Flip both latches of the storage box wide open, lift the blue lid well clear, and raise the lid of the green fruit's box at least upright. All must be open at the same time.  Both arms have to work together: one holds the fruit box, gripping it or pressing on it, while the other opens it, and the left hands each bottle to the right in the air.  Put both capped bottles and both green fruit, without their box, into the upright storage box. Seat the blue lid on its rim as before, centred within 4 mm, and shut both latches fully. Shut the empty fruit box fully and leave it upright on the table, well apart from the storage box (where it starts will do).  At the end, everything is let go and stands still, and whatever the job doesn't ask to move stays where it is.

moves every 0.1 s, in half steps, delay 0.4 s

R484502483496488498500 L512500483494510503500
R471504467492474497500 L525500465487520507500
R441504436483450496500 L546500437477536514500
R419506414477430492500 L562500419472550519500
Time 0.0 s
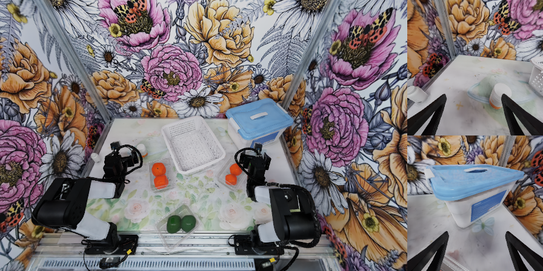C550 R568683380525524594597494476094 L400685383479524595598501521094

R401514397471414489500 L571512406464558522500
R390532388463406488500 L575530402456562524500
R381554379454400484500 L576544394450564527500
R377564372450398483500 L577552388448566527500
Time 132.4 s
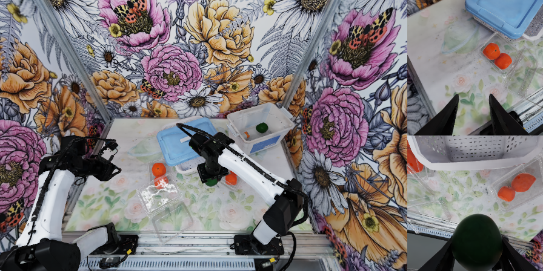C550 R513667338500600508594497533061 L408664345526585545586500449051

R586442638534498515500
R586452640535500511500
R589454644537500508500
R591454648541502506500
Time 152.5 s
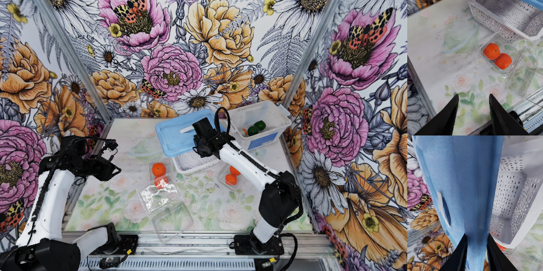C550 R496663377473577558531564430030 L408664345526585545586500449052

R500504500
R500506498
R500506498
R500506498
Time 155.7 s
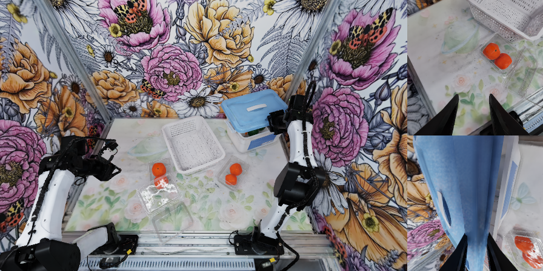C550 R584653404481572566526569432030 L408664345526585545586500449052

R477552506499488512490
R477534508501490512490
R479516508505490510490
R479508508505490510490
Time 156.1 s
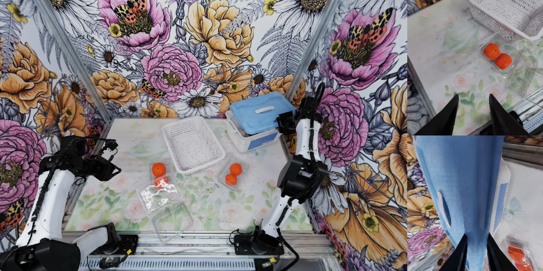C550 R593659405481574565527567431030 L408664345526585545586500449052

R479508506503490510490
R476506502501492512490
R476506502501492512490
R480508502501492510490
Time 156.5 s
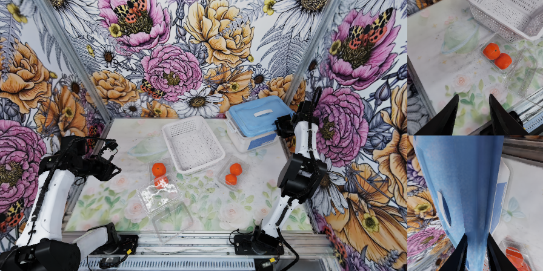C550 R593664406480574564527567431030 L408664345526585545586500449052

R484508502499494508490
R490508501499496506490
R494508501
R496508500
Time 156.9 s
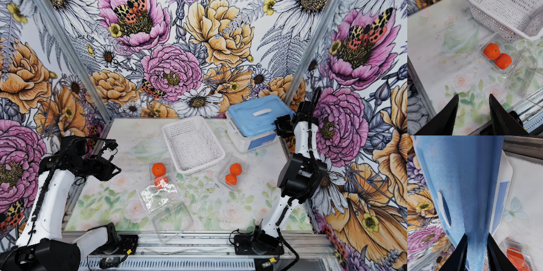C550 R592664406477573565527568432030 L408664345526585545586500449052

R500506500
R500504498
hold
hold
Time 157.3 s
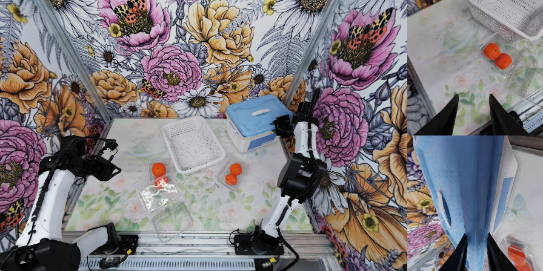C550 R590664406474572565526570433030 L408664345526585545586500449052

hold
R498508500
R496514502
R494522503
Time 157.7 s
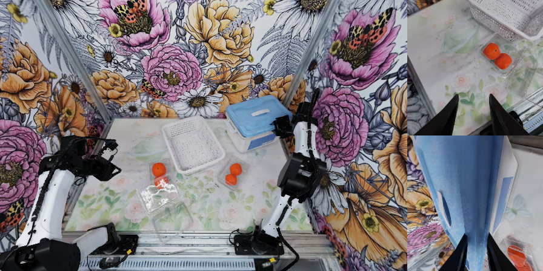C550 R590665407473572564526569433030 L408664345526585545586500449052

R497526506
R501524508
R505520508506502497490
R507512507506504497490
R507510507506504497490
R506508503
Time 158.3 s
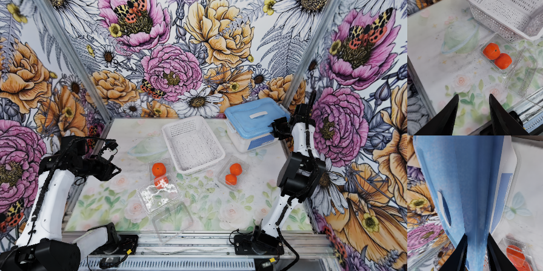C550 R589668406472573562527568432030 L408664345526585545586500449052

R504508502
R504510498
R502514498
R502514496
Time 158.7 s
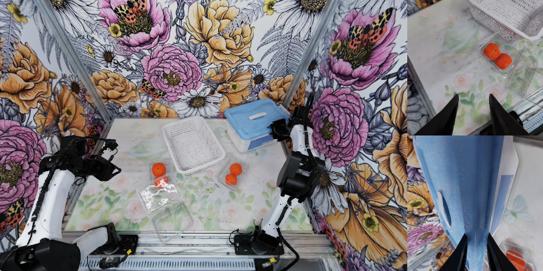C550 R589671407472572564528569434030 L408664345526585545586500449052

R503514494
R503512492496504498490
R503512492496502496490
R503512492496502496490
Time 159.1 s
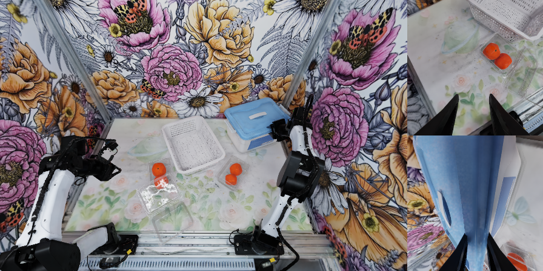C550 R589672408472570565527571435030 L408664345526585545586500449052

R503512492496502496490
R503512492496502496490
R503512492494502497490
R503512492494502497490
R503510492494502497490
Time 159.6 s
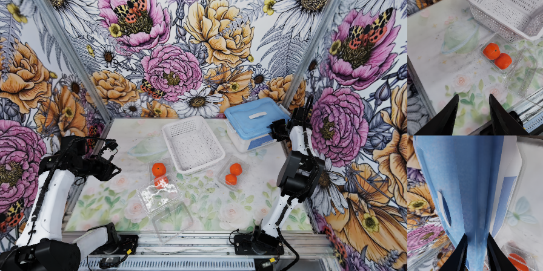C550 R589672409472570566526571435030 L408664345526585545586500449052

R501510492494502499490
R501510492494502499490
R501510492
R501510492
R501510492
R501510494
R501510494
R502508496
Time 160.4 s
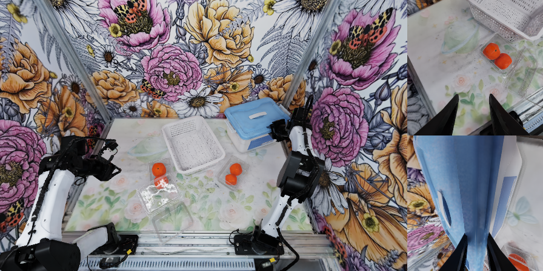C550 R589672408472570566526571435030 L408664345526585545586500449052

R502508496
R502508496
R502508496
R502508496
R502508496
R502506498
R502506498
R502506498
R502506498
R502506498
R502506498
R502506498
R502506498
R502506498
R502510498 L523502510505508506460
R502514496 L546502519511516509460
R502514496 L590504539520532518467
R502514496 L618506555529540525488
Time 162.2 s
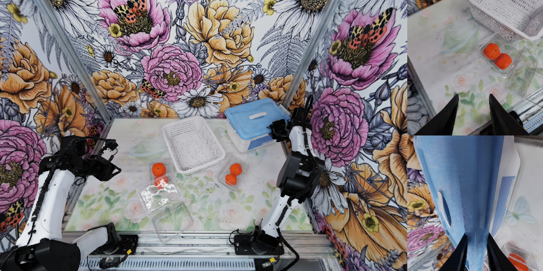C550 R589672408473571566526571434030 L408664345526585545586500449052

R502514496 L636506571537546528500
R502514496 L635506583541542528500
R502510496498500500514 L632506591545540528500
R502508496498500500505 L636504595549540527500
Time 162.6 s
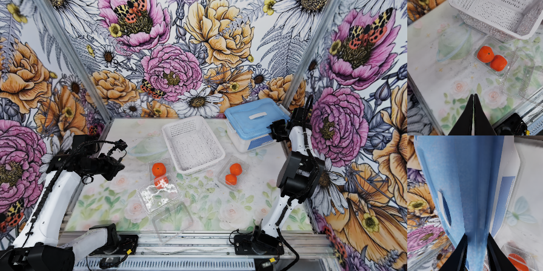C550 R589672408473570566526571435030 L419665346529584545577507437001

R502508496498500500534 L640498595553540525500
R498502500498502504526 L646490596557542522500
R498484502501502508516 L651478599560544520500
R497460510507502509500 L655466601562546516500
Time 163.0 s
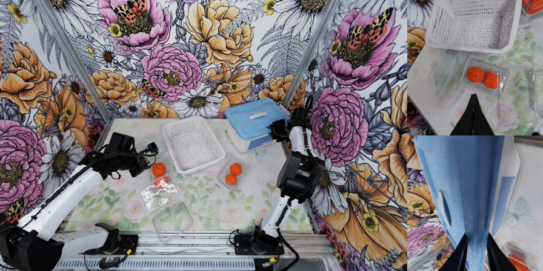C550 R589673408474571565527570435034 L444668354533581548552527419000

R498446504507502509500 L659462599564546514500
R502430502507502507500 L662464594564546514500
R508422497511500507500 L664468590563546512500
R512414495515500507500 L668470588563548510500
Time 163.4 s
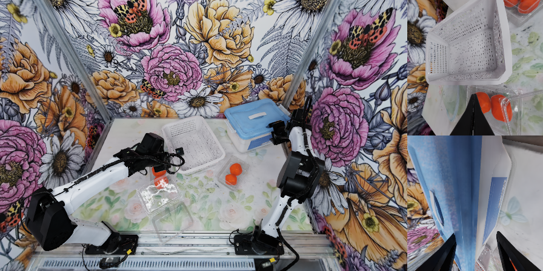C550 R590675406476574562530567432064 L467673364537576553525547415000

R518412480519500506500 L667470586563546508500
R525402469521502506500 L669470582563546506500
R516400482527500505500 L668470576561546504500
R504404500528498503500 L666472570560544502500
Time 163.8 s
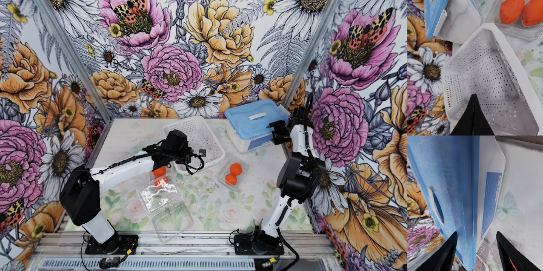C550 R589673402475578558529563428064 L492673376546566559499567426000

R493418515529496505500 L648474557552540501500
R492430521527498505500 L629478545546536499500
R492432523527498505500 L597482528536528500500
R494432525527498505500 L574484521528522499500
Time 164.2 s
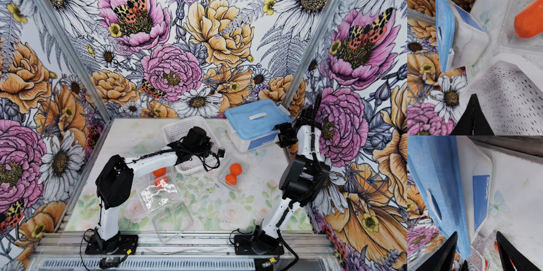C550 R594670396476580556527560425064 L517674389558553562480583448000

R494434525525500506500 L547488509518514498500
R496444522522500504500 L532492503512508497500
R500458518516500502500 L522498498508506497500
R501478510508500501500 L520498498506504497500
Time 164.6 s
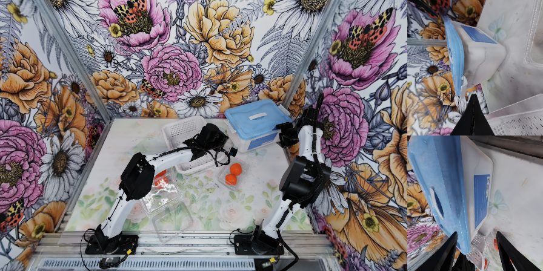C550 R594668395475579556528562426064 L534673397567542561472591469000

R501494506 L520498498506504495500
R502506502 L520498498504502496500
R502510500 L516500496
R502510500 L510500499
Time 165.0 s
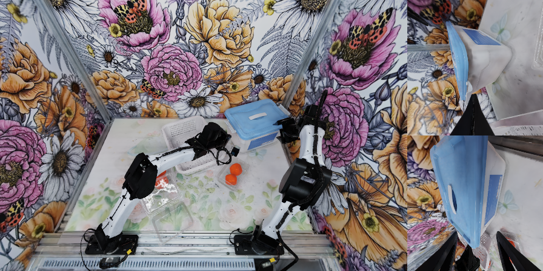C550 R592661398474572564527569433064 L537672398569539560470592474000

R502510500 L504498500
R502510500 L500496504
R502510500 L498498504
R502510500
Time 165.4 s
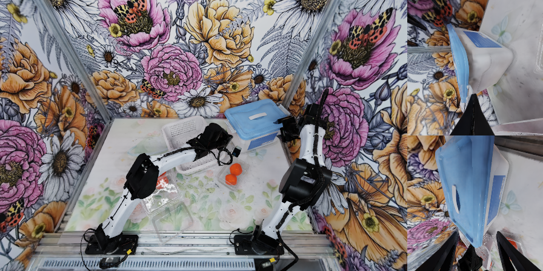C550 R592659398473571565527570434064 L539672397570538560470592476000

R502510500
R502512498 L498502500
R502512498 L498502500
R502510498
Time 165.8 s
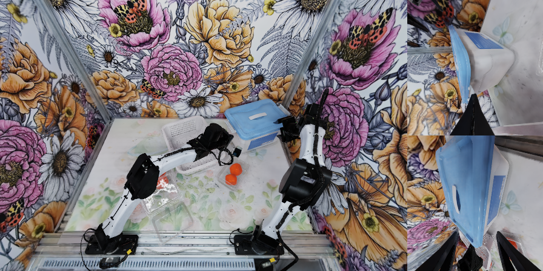C550 R592659398473571565527570434064 L540671397571537560471593477000

R502508498
R502506498
hold
hold
hold
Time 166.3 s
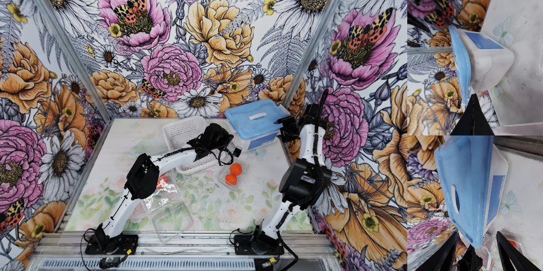C550 R592660398473572564527570434064 L540671397571537560471593477000

R505494510505494489530
R512486521510490481530
R525470548520480460516
R537458571528472443500
R545454586535466428500
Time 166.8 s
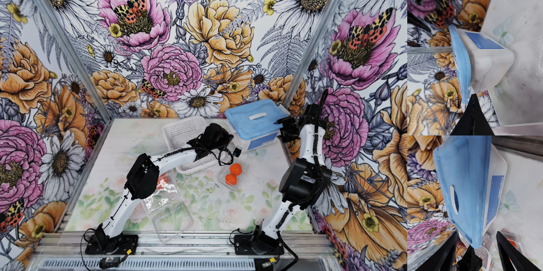C550 R593660398474572564528569433078 L540671397571537560471593477000

R541458592536462420500
R540468595536462416500
R542472598535462412500
R546480602535464408500
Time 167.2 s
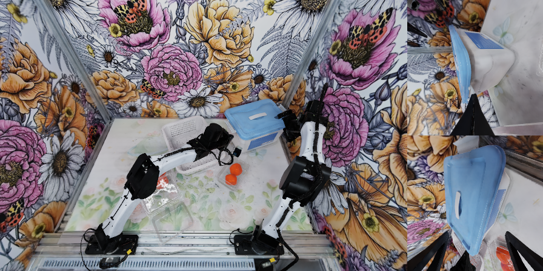C550 R598657404481571568544568441094 L540671397571537560472593477000

R549484606535466406500
R552498615532472414500
R555506625530476423500
R550510616525484445500
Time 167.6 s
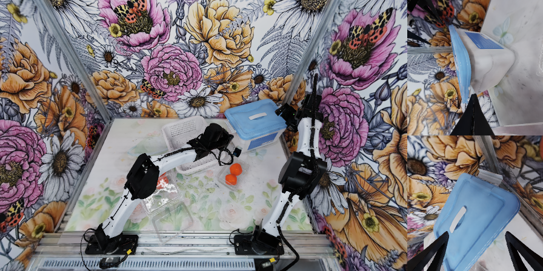C550 R604656417494566575577551461094 L540671397571537560472593477000

R542514598519490466500
R525502568514494480500
R513492547511496489500
R502488524507498493500
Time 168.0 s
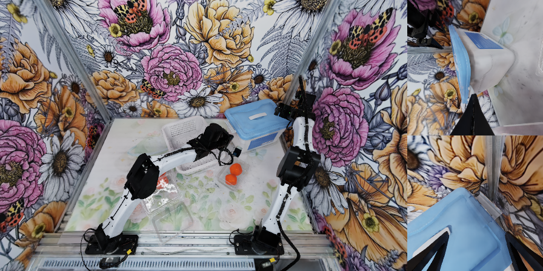C550 R613661433506558582595522478094 L540671397571537560471593477000

R497486514506498497500
R495492507
R493494507
R493494507
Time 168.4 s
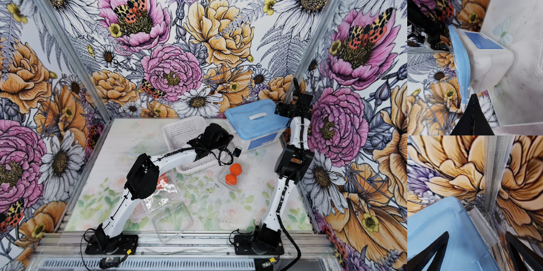C550 R618664443509552585598512482094 L540671397571537560471593476000

R493494507
R495494507
R495494507
R495494507
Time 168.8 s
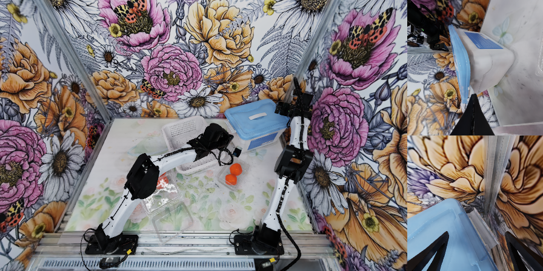C550 R618664443509552585598512482094 L540671397571537560471593476000

R495496507
R495498507
R496498504
hold
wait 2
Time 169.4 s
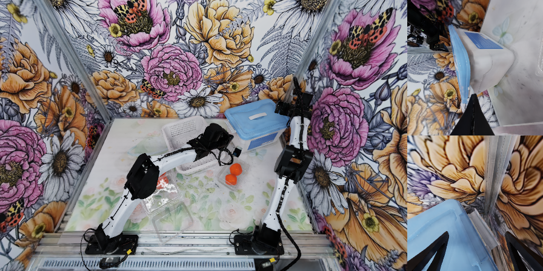C550 R618663444509552585598512482094 L540671397571537560471593476000

hold
hold
hold
R500510498498500500500 L508528503502500498500
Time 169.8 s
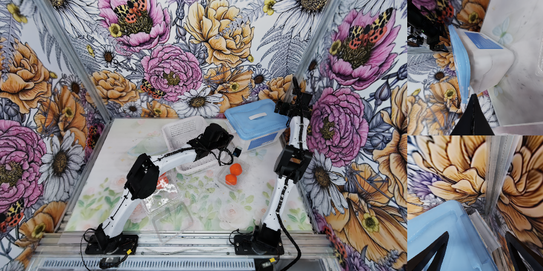C550 R618663444509551586598512483094 L540671397571537560471593476000

R500520498494500501500 L517556506
R500530498492500501500 L523560510
R500538498488500501500 L527560511502500498500
R500546498486500501500 L537534512
R500548498486500501500 L552496519505500493500
R497536494488502501500 L550470519507500491500
R497522494490502499500 L537484510
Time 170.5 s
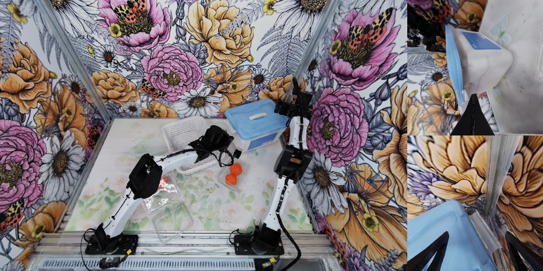C550 R618664445509551586598512483094 L541678398571538560471593476000

R493510493494500499500 L516506502
R487508489494502499500 L508516501
R485504487494502499500 L502516502
R482490486 L504510502
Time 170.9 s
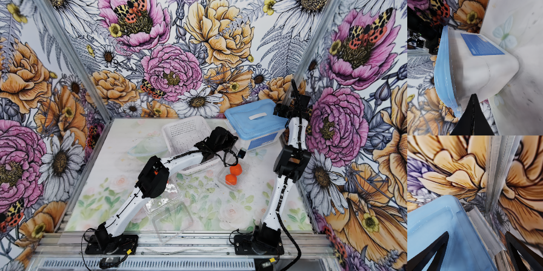C550 R618669445508554584598513482094 L548678401572534560474594479000

R478486482494500499500 L504502502
R474480481494500499500 L504500502
R470478479492500499500 L504500502
R466474479494500499500
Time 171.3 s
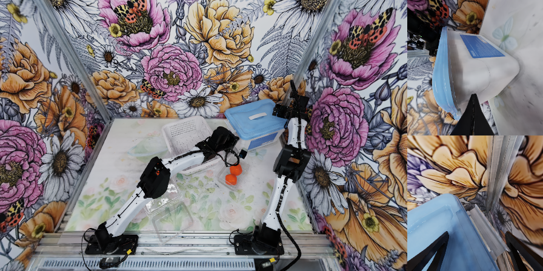C550 R617670445508554584598513482094 L549680401572535560472593478000

R462472478494498501500
R455470476494498501500
R452470479496496502500
R448472479496496502500 L504500498
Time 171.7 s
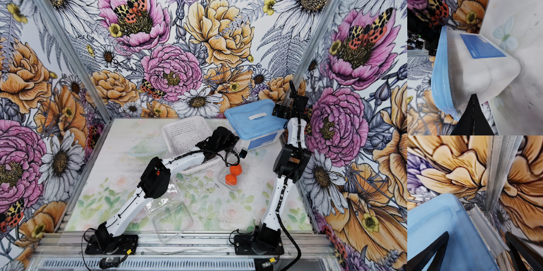C550 R617670445510555583597512481094 L549679401572535560473594478000

R444478480496494504500 L504498498
R444486482494494505500 L504498498
R450490485494494505500 L504498498
R456500486494494505500 L502498500
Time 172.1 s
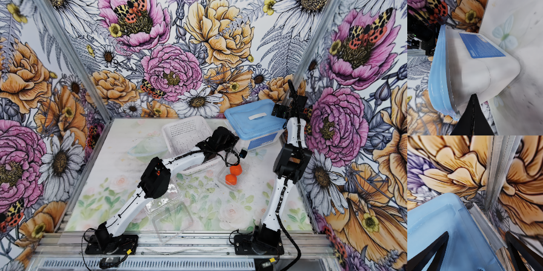C550 R616668443512555583597510479094 L549680401571536561473593477000

R465508487494496505500 L502496500
R474516484492498505500 L502494500
R478522484492498505500 L502494500
R478524484490498505500 L500494500
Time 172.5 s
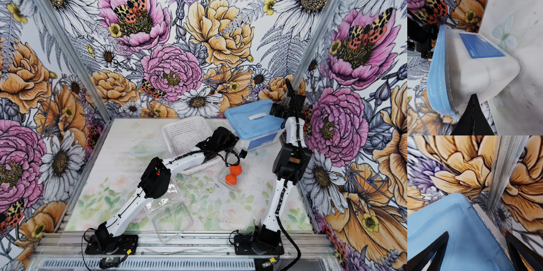C550 R611666442511554583598510480094 L549680401571536561472593477000

R478524484491498507500 L500494500
R478524484489498507500 L500494500
R478524482487498507500 L500494500
R478524482487498507500 L500494500
